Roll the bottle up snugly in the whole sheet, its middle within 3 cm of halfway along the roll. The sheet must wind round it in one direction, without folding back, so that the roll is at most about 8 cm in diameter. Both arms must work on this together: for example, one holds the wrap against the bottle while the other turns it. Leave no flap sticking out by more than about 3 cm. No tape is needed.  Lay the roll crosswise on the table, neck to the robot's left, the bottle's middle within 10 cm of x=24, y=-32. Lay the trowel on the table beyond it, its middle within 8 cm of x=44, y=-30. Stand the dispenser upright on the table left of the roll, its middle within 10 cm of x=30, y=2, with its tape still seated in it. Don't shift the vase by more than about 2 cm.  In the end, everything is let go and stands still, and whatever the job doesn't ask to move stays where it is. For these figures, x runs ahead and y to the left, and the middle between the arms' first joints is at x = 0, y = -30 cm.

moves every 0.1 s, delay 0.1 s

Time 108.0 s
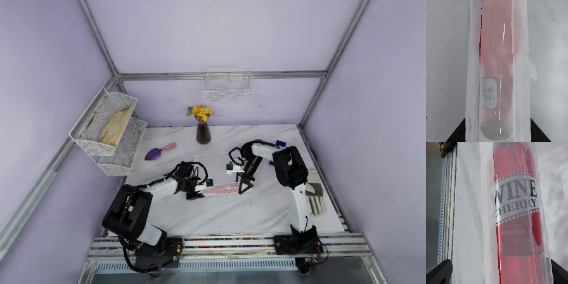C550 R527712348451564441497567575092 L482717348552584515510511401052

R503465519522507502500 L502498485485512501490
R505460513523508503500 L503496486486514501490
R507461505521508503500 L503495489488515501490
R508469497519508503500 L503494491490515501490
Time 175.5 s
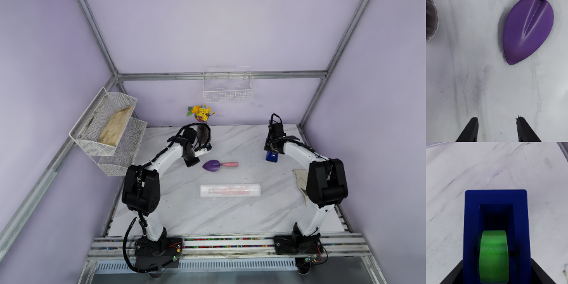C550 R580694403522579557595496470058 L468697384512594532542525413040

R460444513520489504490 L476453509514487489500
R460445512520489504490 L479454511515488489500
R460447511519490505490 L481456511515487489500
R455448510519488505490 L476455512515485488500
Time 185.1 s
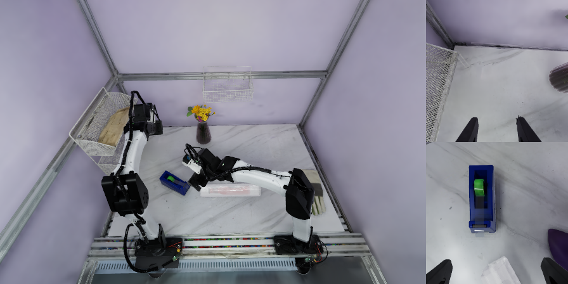C550 R474684353444577531547499588092 L423660410493569572600501508040

R513488497
R512490497
R513489496
R513486497
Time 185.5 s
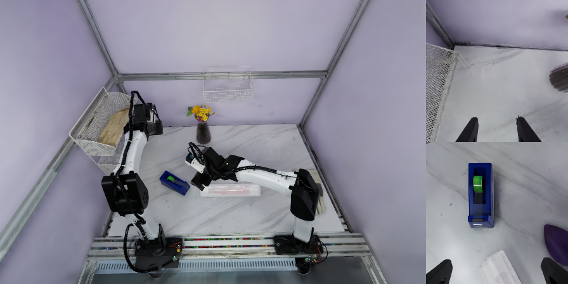C550 R477683353444577530547499588092 L423660410493569572600501508040

R512484497501499503500
R512485497501499503500
R511488497
R507489498
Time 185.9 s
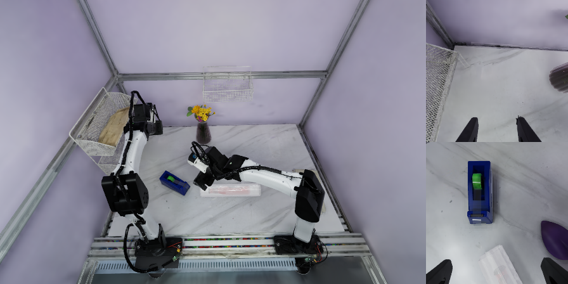C550 R480681352444577530547499588092 L423660410493569572600501508040

R505490499
R503491499
R503491499
R503491499
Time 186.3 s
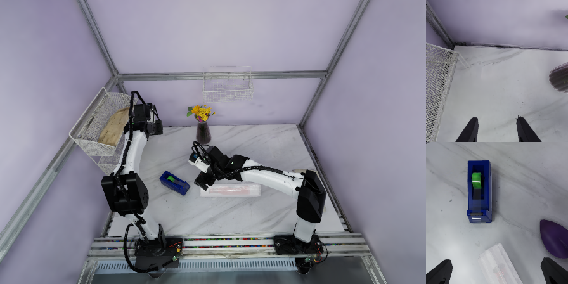C550 R480681352444577530547499588092 L423660410493569572600501508040

R503491499
R501493499
R500497499
hold
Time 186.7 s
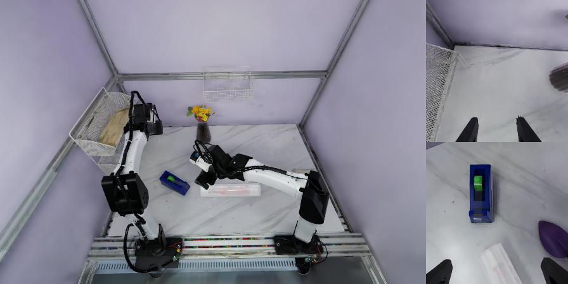C550 R481678352442576530546500589092 L423660410493569572600501508040

hold
hold
hold
hold
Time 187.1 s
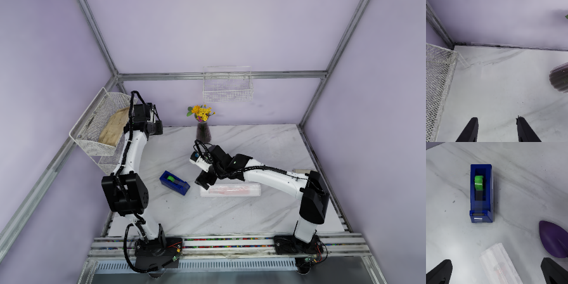C550 R481678352442576530546500589092 L423660410493569572600501508040

hold
hold
hold
hold
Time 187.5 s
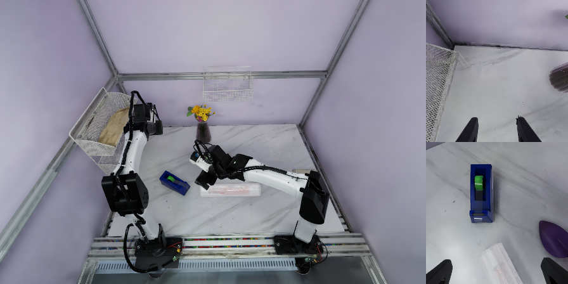C550 R481678352442576530546500589092 L423660410493569572600501508040

hold
hold
hold
hold
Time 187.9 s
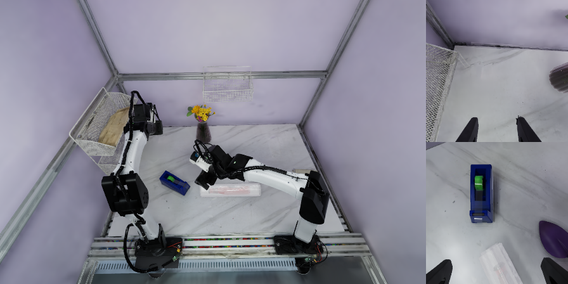C550 R481678352442576530546500589092 L423660410493569572600501508040

hold
hold
hold
hold
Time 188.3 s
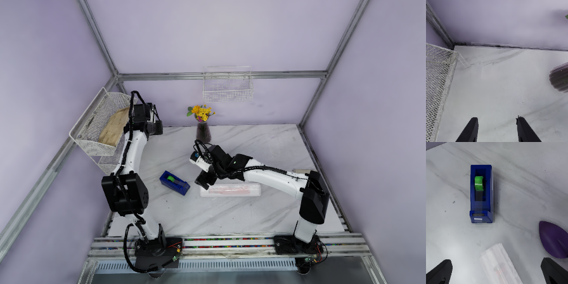C550 R481678352442575530546500589092 L423660410493569572600501508040

done
